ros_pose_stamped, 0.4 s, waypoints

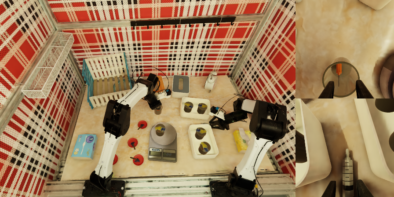R 348 -291 21, 5 69 -72, 95 -25 -17, 29. L 447 36 75, 9 -37 -92, -94 -33 4, 30. Camera -128 67 885, 62 3 -79, 1 -100 -3
right_pose: {position: {x: 0.3476, y: -0.2907, z: 0.0208}, orientation: {x: -0.752, y: -0.542, z: -0.242, w: 0.287}}
right_gripper: {position: 0.0288}
left_pose: {position: {x: 0.4468, y: 0.0361, z: 0.0750}, orientation: {x: 0.802, y: -0.564, z: 0.148, w: 0.128}}
left_gripper: {position: 0.0300}

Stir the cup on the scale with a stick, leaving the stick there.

right_pose: {position: {x: 0.3436, y: -0.2554, z: 0.1578}, orientation: {x: -0.774, y: -0.472, z: -0.307, w: 0.289}}
right_gripper: {position: 0.0530}
left_pose: {position: {x: 0.4261, y: 0.0653, z: 0.1390}, orientation: {x: 0.827, y: -0.453, z: 0.298, w: 0.145}}
left_gripper: {position: 0.0258}
